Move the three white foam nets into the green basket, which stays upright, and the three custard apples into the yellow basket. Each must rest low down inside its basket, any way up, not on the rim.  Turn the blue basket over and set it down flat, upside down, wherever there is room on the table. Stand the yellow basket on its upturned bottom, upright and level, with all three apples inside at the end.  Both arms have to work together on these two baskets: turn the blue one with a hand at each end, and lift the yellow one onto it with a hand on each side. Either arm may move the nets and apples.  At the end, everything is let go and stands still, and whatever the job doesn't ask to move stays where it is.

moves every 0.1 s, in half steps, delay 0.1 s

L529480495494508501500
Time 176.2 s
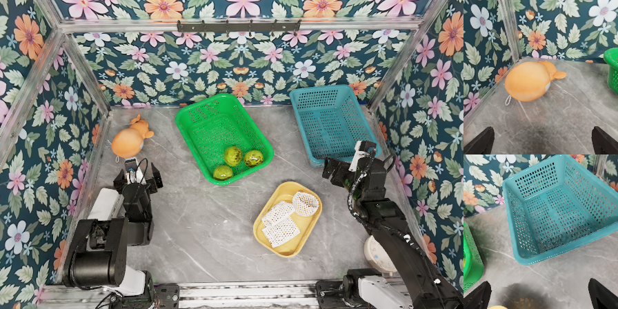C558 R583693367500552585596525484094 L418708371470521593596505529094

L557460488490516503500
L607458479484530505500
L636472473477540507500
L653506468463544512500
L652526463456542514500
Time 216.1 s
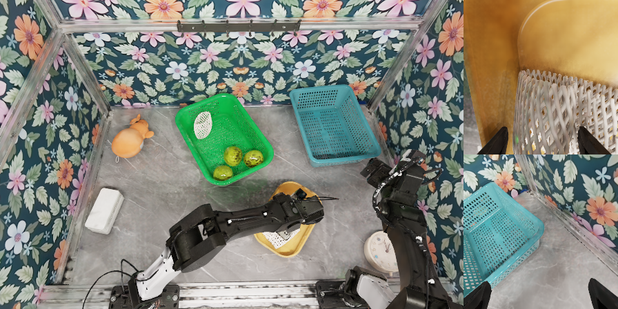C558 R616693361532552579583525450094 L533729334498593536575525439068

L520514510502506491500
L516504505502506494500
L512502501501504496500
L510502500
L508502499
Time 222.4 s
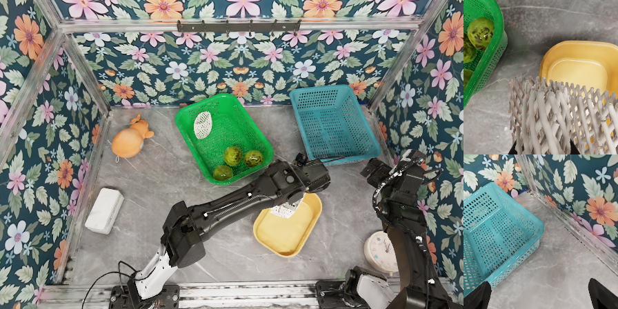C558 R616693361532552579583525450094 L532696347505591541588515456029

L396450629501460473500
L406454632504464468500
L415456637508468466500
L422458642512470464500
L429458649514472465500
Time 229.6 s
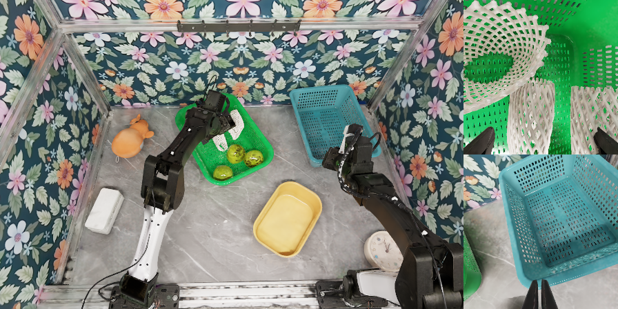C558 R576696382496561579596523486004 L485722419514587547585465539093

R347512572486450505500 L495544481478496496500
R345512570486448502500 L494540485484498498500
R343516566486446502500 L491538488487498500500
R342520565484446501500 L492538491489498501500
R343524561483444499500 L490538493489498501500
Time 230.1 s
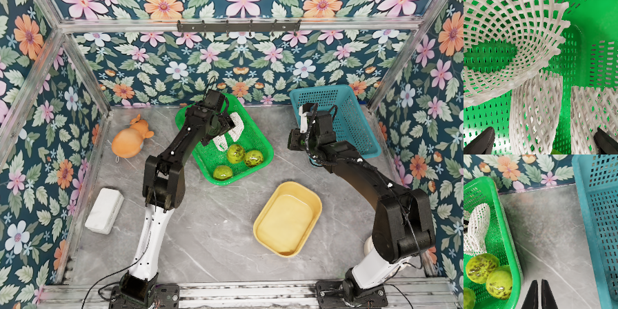C558 R545698399471566570595526515004 L485723417516590541584466542093

R342526558480444500500 L492534494492498501500
R343530554480442500500 L495522496
R360548544481450498500 L498506499
R379570533480456497500
R417586512479470494500
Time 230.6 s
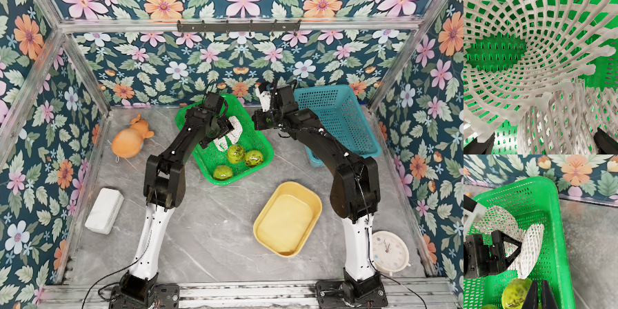C558 R514699416450567554586529543004 L484727417515591538583468545093

R448590503482482494500
R480568487485490493500
R490538490491494498500
R494514495496494499500
R494508495497494500500
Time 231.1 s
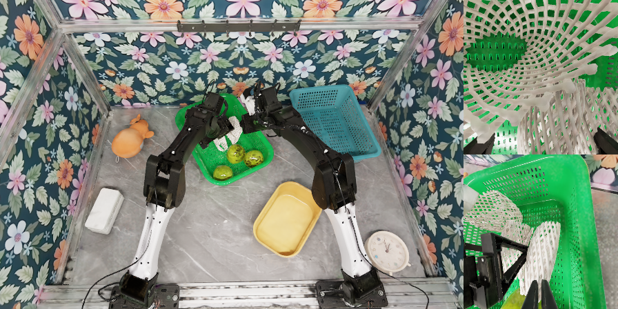C558 R506710418448572545583530547004 L484727416515592537583468545093

R494510495
R494514495497494500500
R495514496
R497514498
R500510497
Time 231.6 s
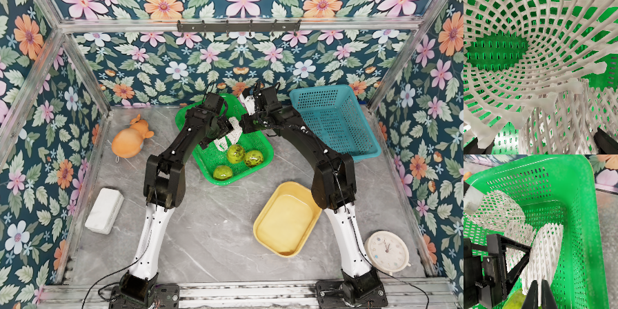C558 R506710418446572544581531549004 L483728416515592537584468545093

R501506498
hold
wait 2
R491496506
R483494509
R476504515
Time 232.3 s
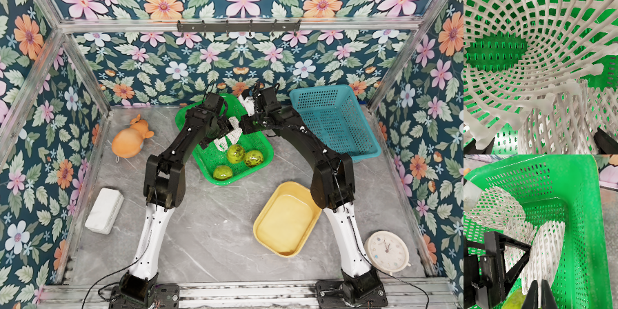C558 R505711418446572543581531550004 L484728416515592537583468545093

R473518512
R482534507495502496500
R492542504494504495500
R503538500495504496500 L498492499
R508526503497506498500 L496486499
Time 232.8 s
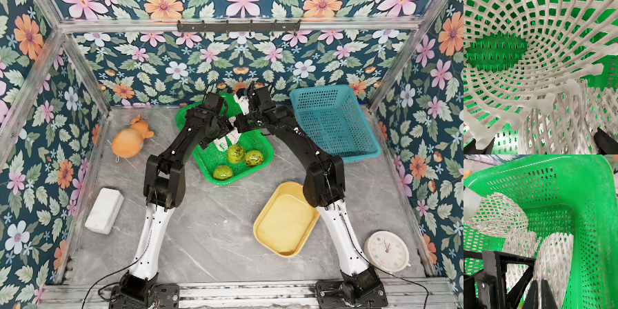C558 R501714421445572542580531551004 L484728416515592537583468545093

R508518503 L491476496
R508514503 L489466494
R508514503 L486456492
R509508504 L483446492
R507496508504504501500 L485444496
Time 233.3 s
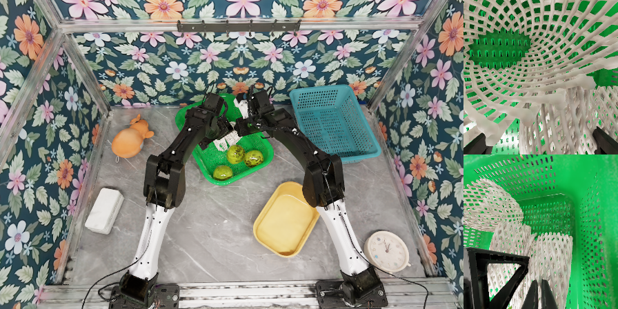C558 R501719420446574540581531550004 L483728415514592536584470546093

R506488509506504502500 L489444501
R506484509506506502500 L492446504507502498500
R507486508504506501500 L495448506507502498500
R507482508504506501500 L495450506508502496500
R507476508506504502500 L497450508508502496500
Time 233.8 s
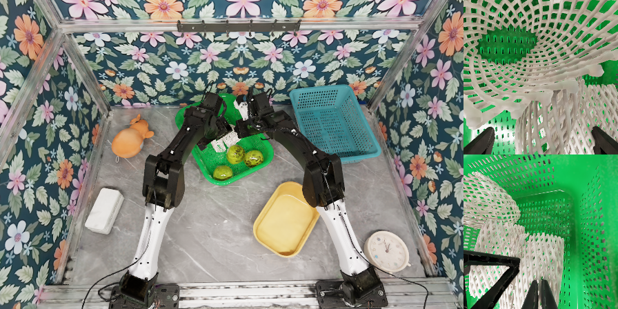C558 R501721420446574540581531550004 L482727414514593534584471546093

R505476506503504502500 L495460506507502498500
R504476505 L498474503
R499472504 L500488500
R500474503
R499478502 L501506498
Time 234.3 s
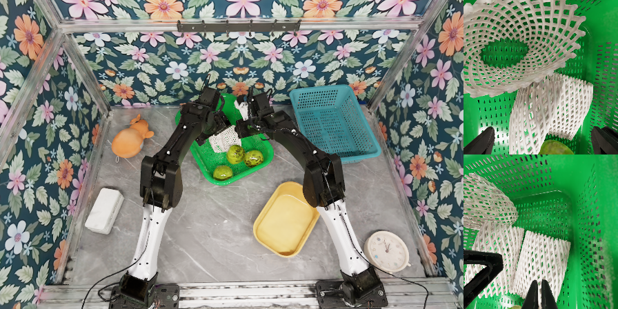C558 R502721420447574542582531549004 L481720415515591538583468545093

R499484502 L501506498
R499494502 L500504500
L500504500
R501510498 L500504500
R501516496 L500504500
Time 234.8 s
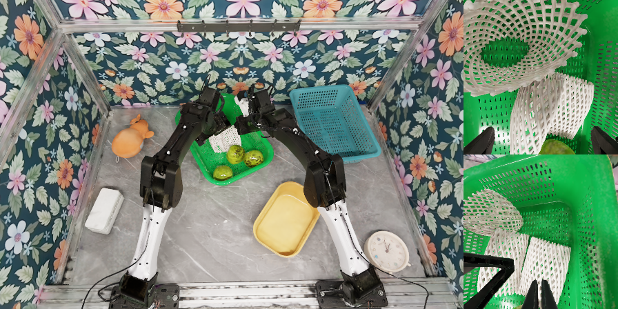C558 R501716421446572544581531550004 L481721415515591537584468545093

R501516496 L500504500
R500514497 L500504500
R501514498 L500504500
R501512498 L500504500
R500512500 L500504500
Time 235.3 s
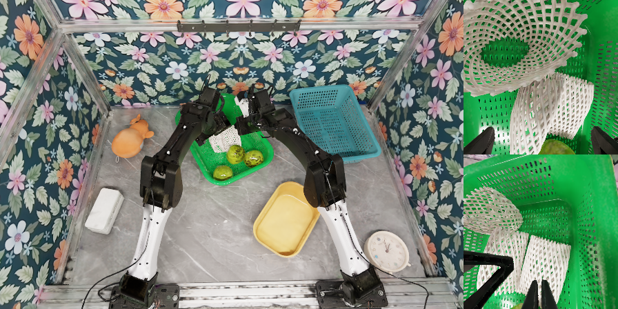C558 R501717421446572543581531549004 L481721415515591537584468545093

R500512500 L500504500
R498512499 L500504500
R498512499 L500504500
R500512500
R514480488 L500504500
R527450478 L500504500
R561434456503510500500 L500504500
R593406445509520502500 L500504500
R625394442519532502500 L510482480494506498500
R636388461532542504500 L520460460491512496500
R643412461534548506500 L541458420484522491500
